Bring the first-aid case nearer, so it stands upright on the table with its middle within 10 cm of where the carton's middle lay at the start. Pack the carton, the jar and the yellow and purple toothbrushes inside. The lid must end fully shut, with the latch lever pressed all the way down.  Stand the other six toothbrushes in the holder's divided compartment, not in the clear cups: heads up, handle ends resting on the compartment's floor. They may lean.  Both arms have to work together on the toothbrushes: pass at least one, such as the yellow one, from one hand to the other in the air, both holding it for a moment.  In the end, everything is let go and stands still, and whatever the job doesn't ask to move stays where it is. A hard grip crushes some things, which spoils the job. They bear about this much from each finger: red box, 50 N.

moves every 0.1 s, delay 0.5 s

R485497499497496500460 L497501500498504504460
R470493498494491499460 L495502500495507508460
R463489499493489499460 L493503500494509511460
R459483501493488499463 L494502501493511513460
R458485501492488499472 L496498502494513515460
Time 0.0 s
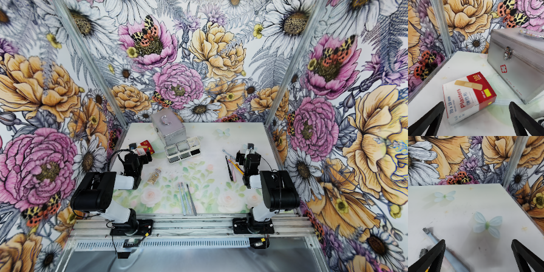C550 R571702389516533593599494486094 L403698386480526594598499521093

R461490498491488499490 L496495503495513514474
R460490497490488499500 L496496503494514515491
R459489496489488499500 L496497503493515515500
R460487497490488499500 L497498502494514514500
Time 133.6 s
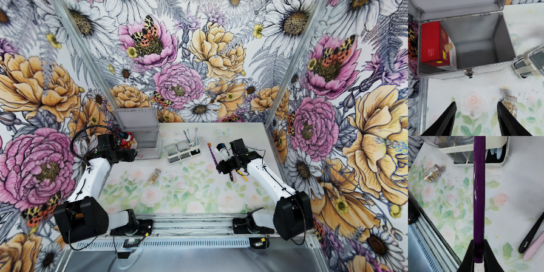C550 R520690353442578523572536559013 L401684370506579561599500490059

R449448526519504523490 L526522486495504502500
R450451528517504521490 L525521489496503502500
R450450530517504520490 L526521490497503502500
R451448532517504520490 L526521492497503502500
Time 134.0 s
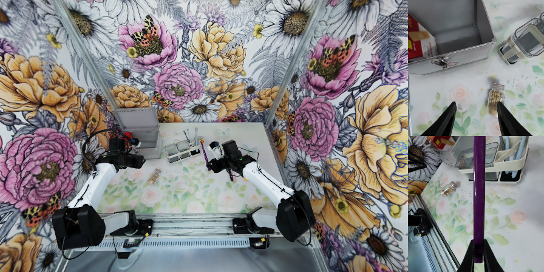C550 R506685354432567529567542561013 L413690363511583554598500480059

R449444535517503519490 L516513496
R461440530517503518490 L505506501
R461440531517502517490 L498500504502497501500
R460443530516502516490 L496499504502497501500
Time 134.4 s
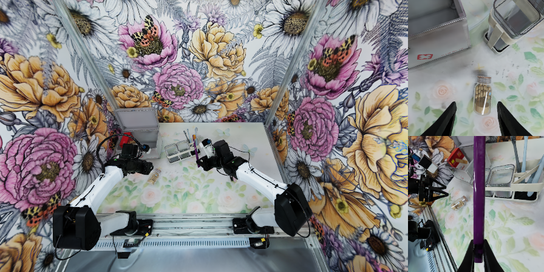C550 R493682358425557534563546562013 L423699358515588546596498472059

R453448534515501514490 L497500502
R452451535514501513490 L497500501
R456452534513501512490 L497500501
R467452527512501512490 L498499500
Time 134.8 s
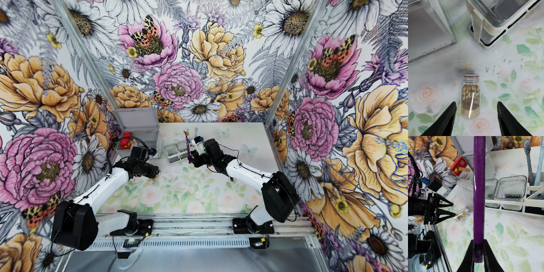C550 R482681363423552536562548562013 L430703355517589543595498468059

R470452523512501512490
R473454520512501511490
R472456520511500511490
R474458518511500510490
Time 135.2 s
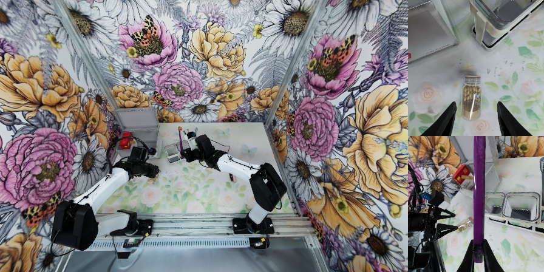C550 R470679371421548538560548563013 L429703356515588544595499469059

R477459516510500510490
R480460514510500510490
R481460512510500509490
R482461512509500509490
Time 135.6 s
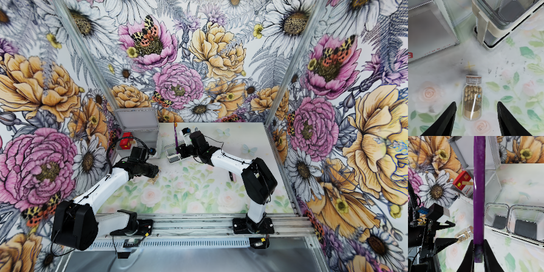C550 R464678376421546540560548564013 L429703356515588544595499470059

R481461512509500509490
R482461512509500509490
R484462510509500509490
R487462508509500509490
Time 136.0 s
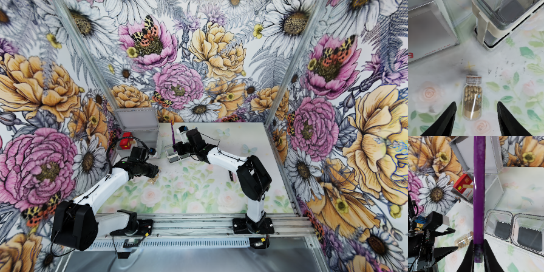C550 R460677379420545540560548564013 L429703356515588545595499470059

R488462507509500509490
R489462506510500509490
R488461507510500510490
R488461507510500510490
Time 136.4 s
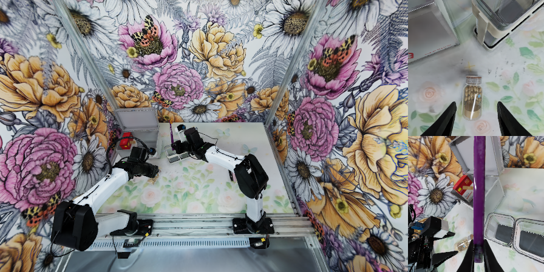C550 R457677381420545540560548564013 L429703356515588545595499470059

R489464506509500509490
R492471505508500508490
R496482503505500505490
R499491502503500503490
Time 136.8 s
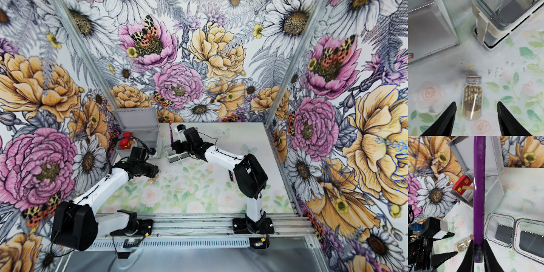C550 R457677381421545540560548564013 L429703356515588545595499470059

R500495501
R501498501
hold
hold
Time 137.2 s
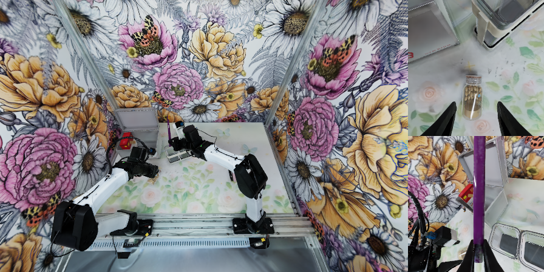C550 R454670382418538542557547567013 L429703356515588545595499470059

hold
hold
hold
hold
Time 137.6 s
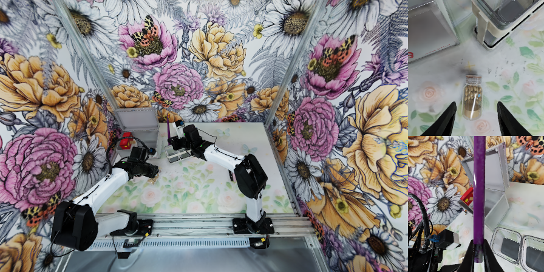C550 R454667383417535543556547568013 L429703356515588545595499470059

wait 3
L498514499500502500516
L496527498500503500516
L494536497500503501509
L496534500501504500500
L499526505502505499500
L501515508503504499500
L502512508503504499500
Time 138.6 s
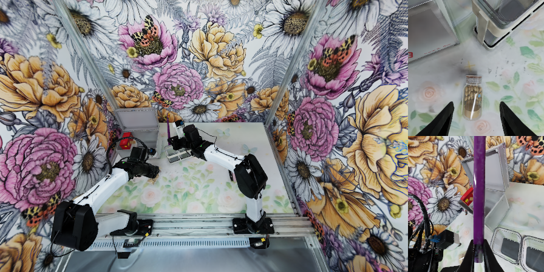C550 R453667383417535543556547569013 L428705355514589544595499470070

L502512506503504499500
L501515503502503499500
L500515502501503499500
L500512503501503499500
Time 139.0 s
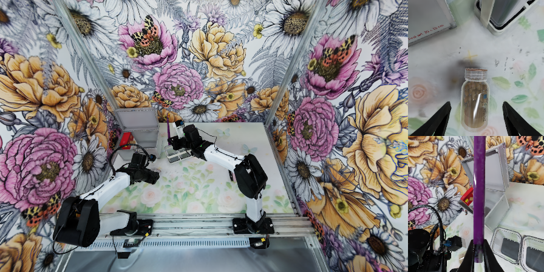C550 R453667383417535543556547569013 L426715353514590541595500469075

L501511503501503499500
L501512502501503499500
L501512501500503499500
L501509501
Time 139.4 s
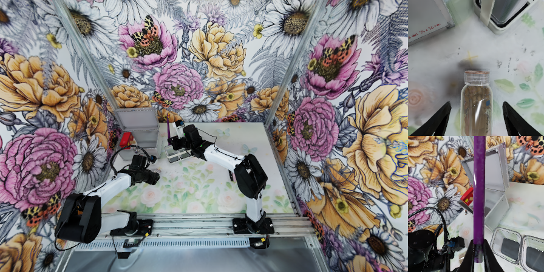C550 R454667383417535543556547568013 L426719354515589543594500467075

L502505502
L502504502
L502504501
L502504500
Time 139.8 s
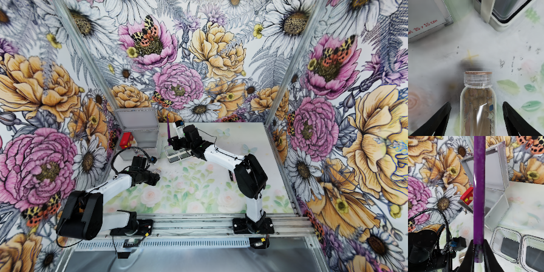C550 R454668383417535543556547568013 L425721354515589543594501466075

L501504499
L501502499
hold
hold
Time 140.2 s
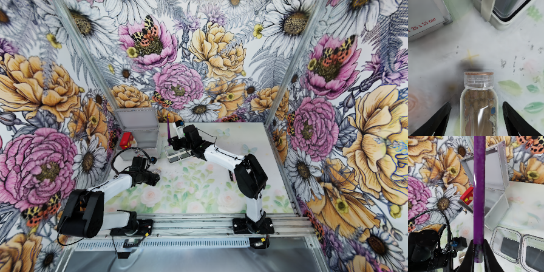C550 R454668383417535543556547568013 L425722354515589543594501465075

hold
L500501500500500500460
L500501500500500500460
L500500500500500500460
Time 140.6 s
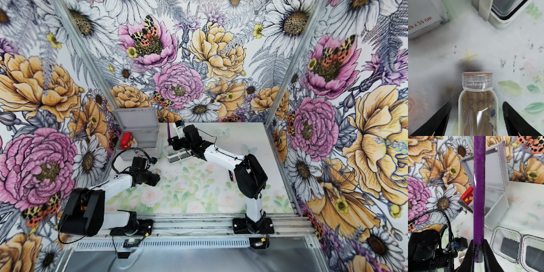C550 R454668383417535543556547568013 L426723354517589543593500464075

L500500500500499500460
L500500500500499500460
L500500500500499500460
L499479504
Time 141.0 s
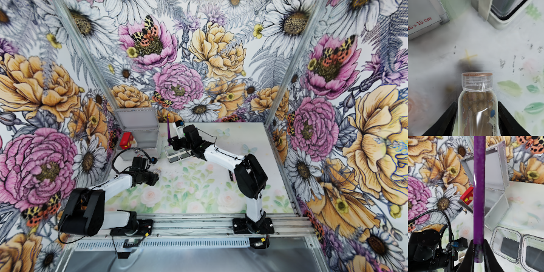C550 R454668383417535543556547568013 L426723354517589543593500464053

L499457508
L499436513
L499424517
L496428514
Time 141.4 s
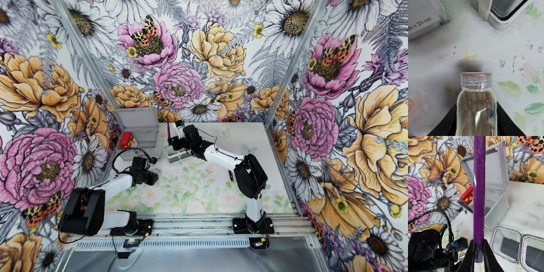C550 R454668383417535543556547568013 L426723354517589543593500464049

L494436509497498500490
L488448519497494500490
L485459530498490499490
L482476536499487499490
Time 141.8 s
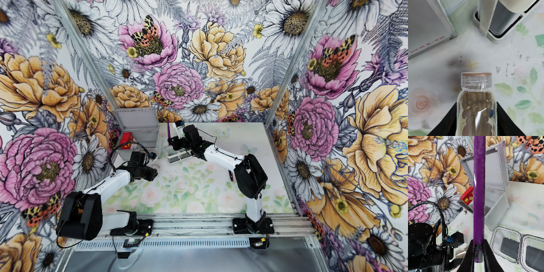C550 R454668383417535543556547568013 L426711358517588545593500464049

L482486537501486499490
L481489538504485499490
L481488542506484500490
L480485548509483500490
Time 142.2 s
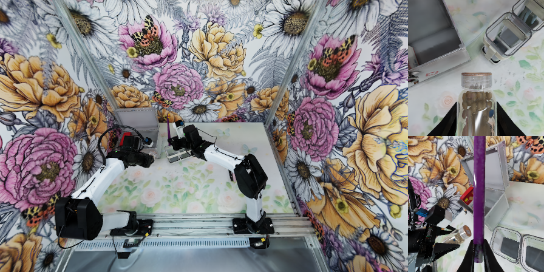C550 R454668383417535543556547568013 L424690367516586549594501467049

L479482551510483500490
L478483552511483500490
L478484552511483500490
L479485550510484500490
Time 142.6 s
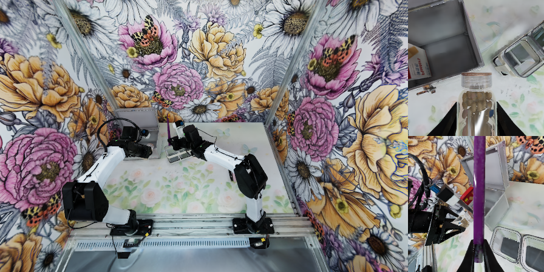C550 R454668383417535543556547568013 L419688378511587548598499479049

L482497545508486500490
L485509540506488500490
L489507528504491500490
L492513523503494501490
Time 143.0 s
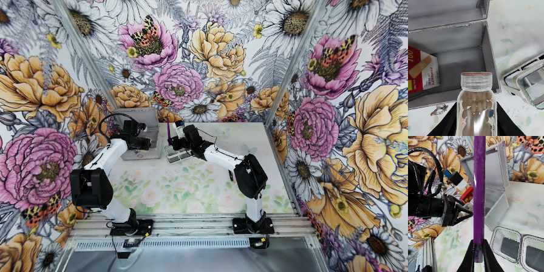C550 R454668383417535543556547568013 L414688391505585553600499492049

L494514522503496501490
L494519523503497501490
L495526522502497501490
L495526520502497501490
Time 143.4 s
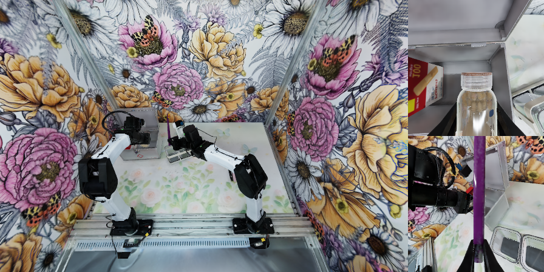C550 R454668383417535543556547568013 L410692402499584555600499503049

L495524518502497501490
L495515513503497501490
L495514512502497501490
L495514511502497501490
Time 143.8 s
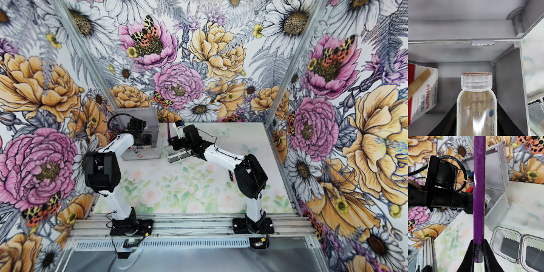C550 R454668383417535543556547568013 L409701406498585553600499505049

L495514511502497501490
L495510509501497501490
L495508508502497501490
L495507508502498501490
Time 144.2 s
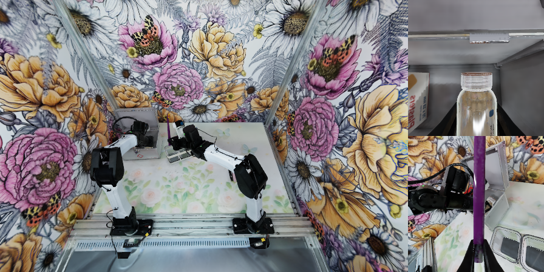C550 R454668383417535543556547568013 L409709409498586552600499505049

L495507508502498501490
L495509507
L495509506
L495509506
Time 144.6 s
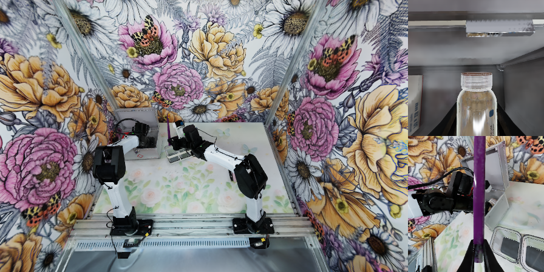C550 R454668383417535543556547568013 L409714411498586551600499506049

L496508505500498501490
L496505504
L496502504
L496499504
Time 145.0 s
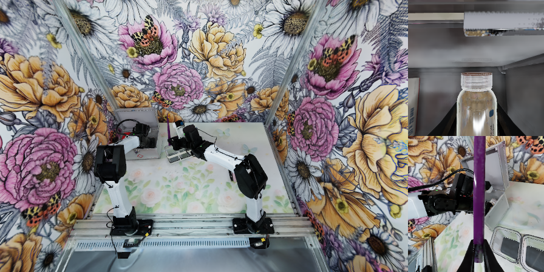C550 R454668383417535543556547568013 L409717412498585552600498506049

L496498505
L496498505
L496498504
L496498504
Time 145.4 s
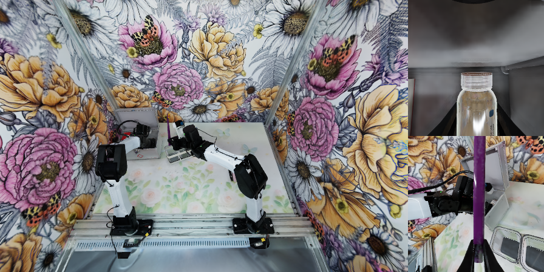C550 R454668383417535543556547568013 L409719412498586551600499506049

L497498504
L499497503
L500497503
L501497502
L501498501
hold
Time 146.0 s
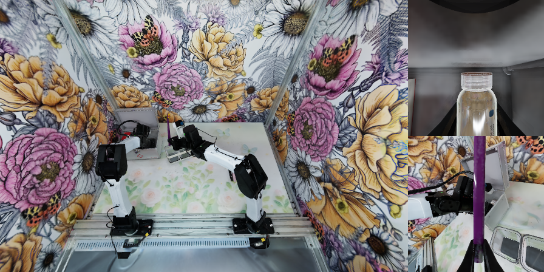C550 R454668383417535543556547568013 L408720413497586551600499507049

hold
hold
L501499500500500500514
L501499500500500500513
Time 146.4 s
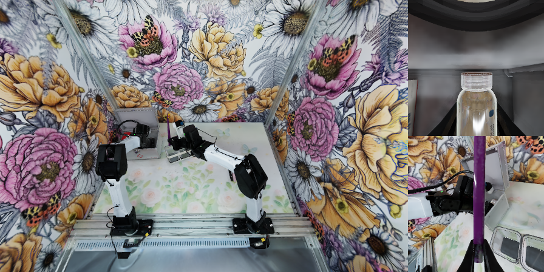C550 R454668383417535543556547568013 L407719413496586551600499508049

L501499500500500500512
hold
hold
hold
L501483495501500500500
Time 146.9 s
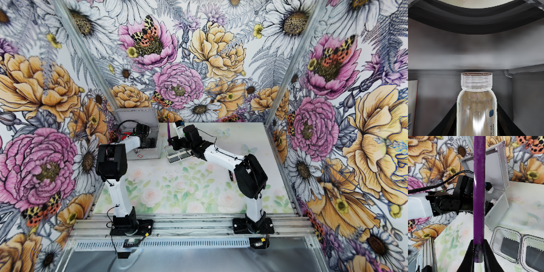C550 R454668383417535543556547568013 L407719413496586552600499508055

L501467491502500500500
L501451486503500500500
L502438484505500500500
L501432479506500501500
L501434474506500501500
L502436471506501500500
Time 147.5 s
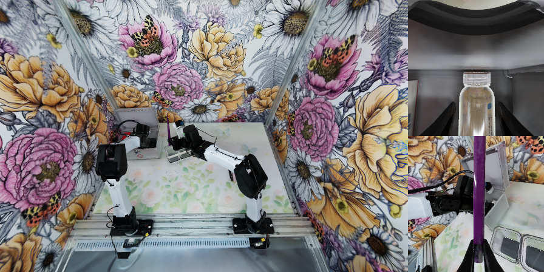C550 R454668383417535543556547568013 L407719413496586552600499508061

L504438469506502499500
L516444470506507495500
L528450472506512491500
L539455476506517488500
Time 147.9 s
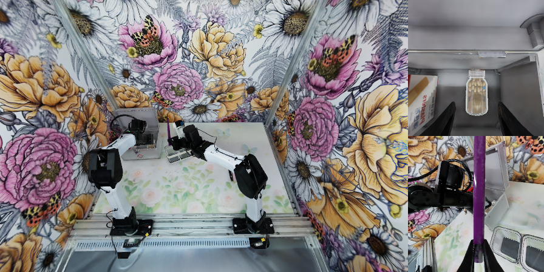C550 R454668383417535543556547568013 L407701410496582557600499508061

L546457480506520485500
L551456482507522484500
L552455482508523484500
L553453481508524483500
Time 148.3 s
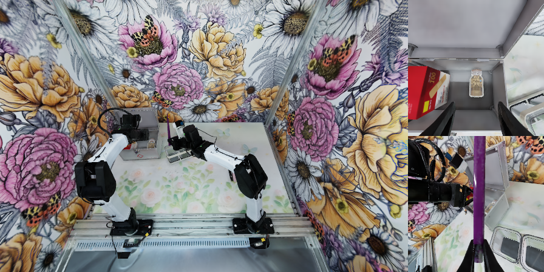C550 R454668383417535543556547568013 L408680403497575566600497507061

L553451481509524483500
L552449480509524483500
L552450479509524483500
L553454482509523483500
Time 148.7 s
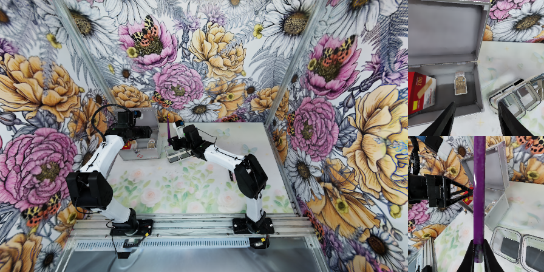C550 R454668383417535543556547568013 L419668399517569570598485492061

L553458485509522484500
L545473494507516488500
L535484502505510492500
L525494508504506495500
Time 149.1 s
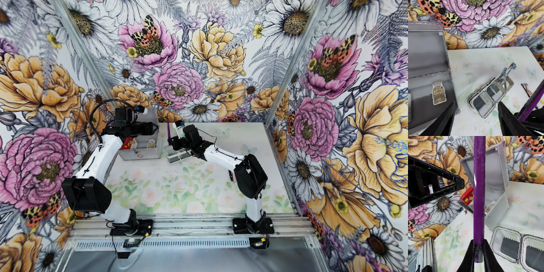C550 R454668383417535543556547568013 L433655397540559570592472471061

L516499509502504497500
L513502509501503497500
L511500507502503498500
L512499507503503498500
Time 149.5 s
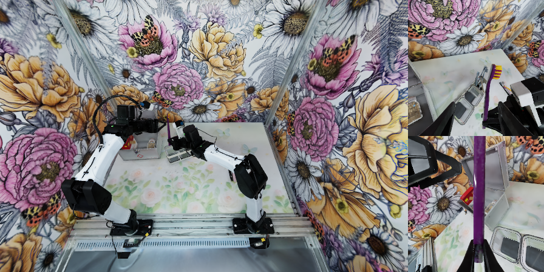C550 R454668383417535543556547568013 L445646394557549565582464455061

L512499507503502499500
L511500507502502499500
L511501507
L509501507
